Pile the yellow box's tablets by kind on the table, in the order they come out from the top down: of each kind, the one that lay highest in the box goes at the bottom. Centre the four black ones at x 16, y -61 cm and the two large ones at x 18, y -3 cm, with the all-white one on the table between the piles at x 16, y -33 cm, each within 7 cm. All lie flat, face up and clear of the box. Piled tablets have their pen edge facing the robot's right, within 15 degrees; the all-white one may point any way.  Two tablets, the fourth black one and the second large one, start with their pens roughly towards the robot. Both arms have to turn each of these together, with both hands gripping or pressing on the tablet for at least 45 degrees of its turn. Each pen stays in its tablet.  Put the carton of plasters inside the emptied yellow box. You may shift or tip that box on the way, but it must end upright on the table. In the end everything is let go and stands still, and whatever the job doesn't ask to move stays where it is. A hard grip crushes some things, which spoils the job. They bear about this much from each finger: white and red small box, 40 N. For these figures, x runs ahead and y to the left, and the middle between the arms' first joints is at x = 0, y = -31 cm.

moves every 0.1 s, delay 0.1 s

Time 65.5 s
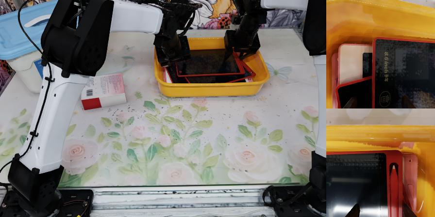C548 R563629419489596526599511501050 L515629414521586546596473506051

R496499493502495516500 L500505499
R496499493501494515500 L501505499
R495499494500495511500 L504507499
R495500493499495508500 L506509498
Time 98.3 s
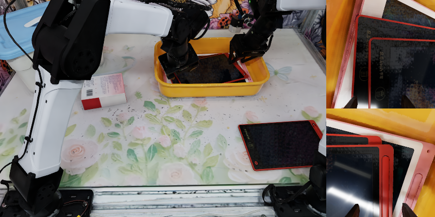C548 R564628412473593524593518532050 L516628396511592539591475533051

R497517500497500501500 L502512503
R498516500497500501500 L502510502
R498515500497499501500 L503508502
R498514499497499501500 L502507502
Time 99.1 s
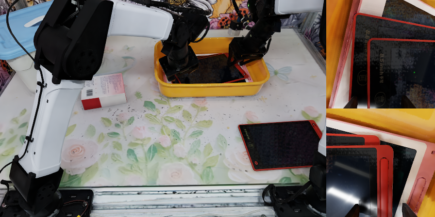C548 R563631412472593523593519532050 L517630396512591539591474533051

R500506498 L500506500
R500506498 L500506499
R500506498 L499506499
R501505498 L499505498
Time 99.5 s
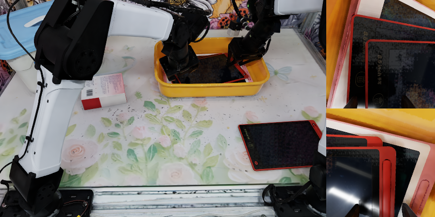C548 R563631413472593523592520532050 L517630397512591540591473532051

R501505498 L499505498
R500504498497500501500 L501507499
R498503497497500503500 L503508499
R496502496496500505500 L504509500
R495501494496500507500 L506510501
R491500493495499508500 L510507501499501499500
R488500491495498508500 L514505501500502497500
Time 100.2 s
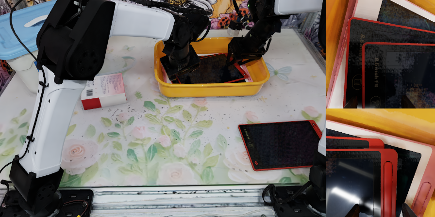C548 R562631413468592523592524532050 L518629398512590541591473532051

R484500489494497508500 L518502501501503494500
R482500486494496508500 L523498502501504492500
R481500485493496508500 L526495502502504491500
R477500483492495509500 L532491504503505488500
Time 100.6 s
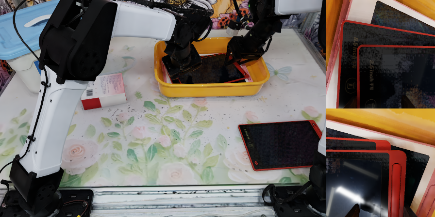C548 R561630413465591522590527533050 L519629399513589543590472532051

R475497482492495510500 L534486505503505487500
R473495481492495510500 L536482505504505487500
R474491481492495510500 L535477505504505487500
R474487481492495510500 L535472505504505486500
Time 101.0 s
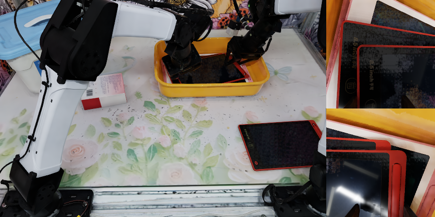C548 R561630413465591521590527533050 L519629399512590542591472532051

R474481482493495510500 L535467506504505486500
R473476483493495510500 L535461506505505486500
R473469487494495511500 L534454508505505485500
R472464491496495511500 L535447510506505485500
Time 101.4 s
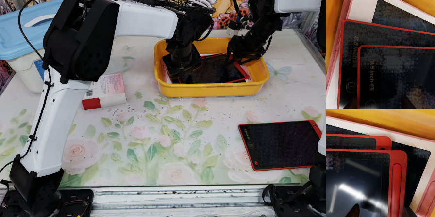C548 R561629412465592518591528531050 L519629399511591540591475532051

R472468491497495511500 L534449511507505484500
R473476488497495511500 L534454510508505484500
R473482485496494511500 L533460510508505484500
R473483486496494511500 L533460510508505484500
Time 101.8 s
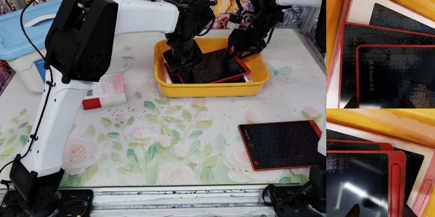C548 R561625413465592518591528531050 L520626399511592538591476533051

R473483487497495511500 L533460511509504484500
R473483488498495511500 L533459512509504484500
R473484489498495511500 L533461512509504484500
R473484489498495511500 L533462512509504484500
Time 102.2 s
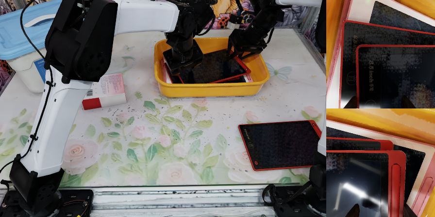C548 R561625412465592517591528531050 L520626399511592538591476533051

R473484489498495511500 L533463512509504484500
R473484489498495511500 L533463512510504484500
R473484489498495511500 L533463512510504484500
R473471490498495511500 L532452513509504484500
R473458491498495511500 L532439513509504484500
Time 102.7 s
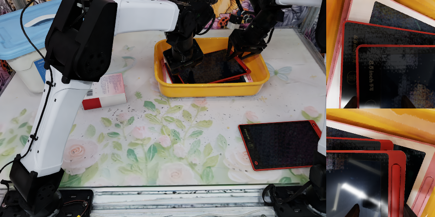C548 R561624412465592516591529531050 L520625399511592537591476533051

R473446492498495511500 L532428514509504484500
R473443491498495511500 L532425512509504485500
R473448486496494511500 L531430509508505486500
R473454481493494510500 L530437506507505487500
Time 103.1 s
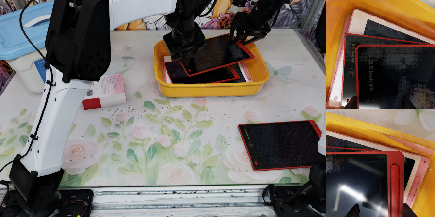C548 R561608417465591522591527532050 L520610402512591540591473533051

R474467475492494510500 L531451501506506487500
R476478470491494510500 L533462498506506487500
R485487457491496510500 L540473487505507487500
R492487449494498510500 L548478477506509487500
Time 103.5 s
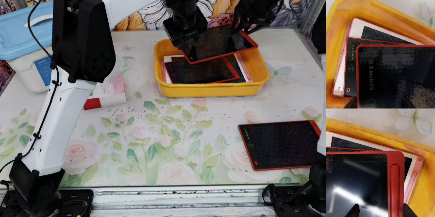C548 R561605414465592518591529530050 L520603401512591539591474533051

R492482455497498511500 L548478478506509486500
R493469461504498512500 L550476475507508485500
R493464466508498512500 L551465478510506482500
R494469462506499512500 L550458480511505480500
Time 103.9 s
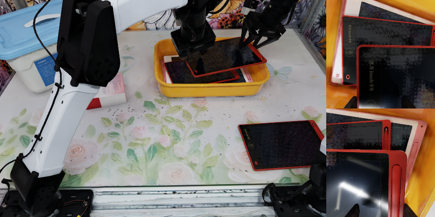C548 R568607401466593513592530524051 L526610391510594533594480528051

R497472461506499511500 L552454477512506480500
R498476461506499511500 L552452476512505479500
R497479462505499511500 L551452478512505479500
R499480461505499511500 L552453477511505479500
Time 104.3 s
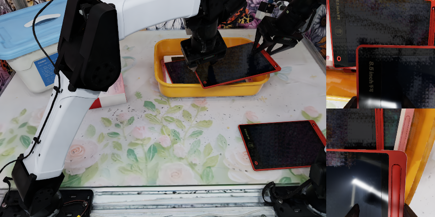C548 R574605390467593515593530520051 L532610381511594532595481524051

R500481461505499511500 L552453476511505479500
R498483462505499512500 L550454477511504479500
R498484461504499512500 L550454475510504478500
R498484460504499512500 L550454474509504478500
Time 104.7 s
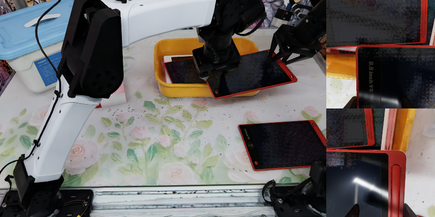C548 R581605379468593518594529516051 L539611372513594532596480519051

R497485462504499512500 L548454476509504478500
R498486459504500512500 L549454475509504479500
R498488456503500512500 L549456473508504479500
R497490456502500512500 L547456475508504479500
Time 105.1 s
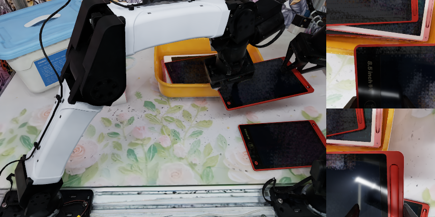C548 R588605369469593521595529512051 L546611362516593532597479515051

R497492455502500512500 L548459474508503479500
R497495454502500512500 L549462475507503479500
R494496457501499512500 L546463478507503480500
R493503458501499511500 L546474480506502480500
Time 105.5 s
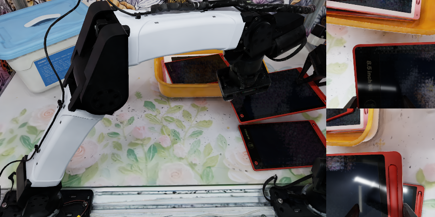C548 R595606358469592524595530507051 L552611352519593531597477510051

R492511460501498511500 L546485482506502480500
R487509467501498511500 L542486489506501481500
R486511471501498512500 L543495488506500481500
R486514473503498511500 L544499489506500481500
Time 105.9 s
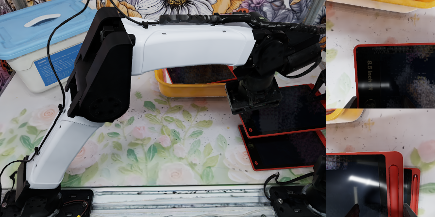C548 R599612349469592523595531505051 L556614345520593531597476507051

R485512475502499511500 L543498492505500481500
R485514474502498511500 L545502490505500481500
R486515475503499511500 L547504489505500480500
R484513476502499511500 L545498492505500480500
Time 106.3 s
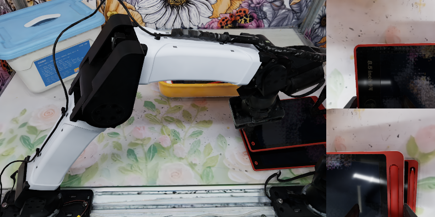C548 R602620343468592523595532503051 L559623340521593531597476506051

R482516478502499511500 L544501492505500480500
R481518481503498511500 L544501495505500479500
R479522483502499512500 L543501498505499479500
R477522487501499512500 L541500501505499480500
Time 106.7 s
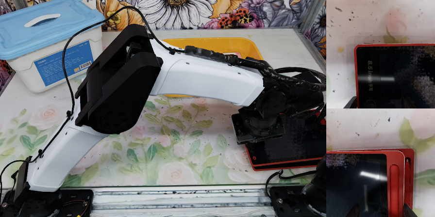C548 R603628338468592524595532503051 L561633336521593531597476505051

R476516491501499512500 L540492504505499480500
R476512491501499512500 L540486505505499479500
R476508490500500512500 L539486504504500479500
R474507489499500512500 L538488503503500480500
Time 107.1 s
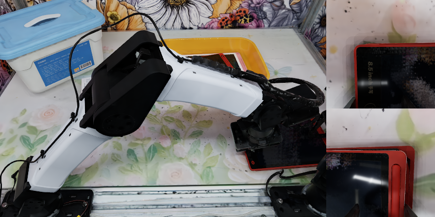C548 R604634339469591526595531505051 L562637337522591534597474505051

R474504489499500512500 L534489501502500482500
R474502488498500512500 L531491500502500484500
R481501490498500509500 L521492500501500489500
R487501492499500506500 L513492500500500492500
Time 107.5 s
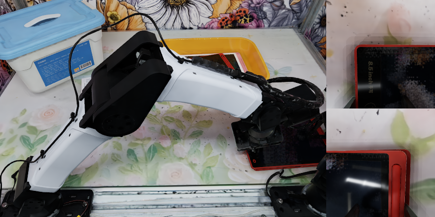C548 R605635340470591527595530505051 L562637338523591535596473506051

R488501492499500506500 L511493499500500493500
R492500494500500504500 L505493499500500495500
R496500495500501502500 L501493499500500497500
R499500497501501501500 L497494499500500499500
R501500498501500500500 L494494499499499500500
R503500498 L492494499499499501500
R505499499501500499500 L489494499
R508499499 L487493498
R510498500501500497500 L484492498499499503500
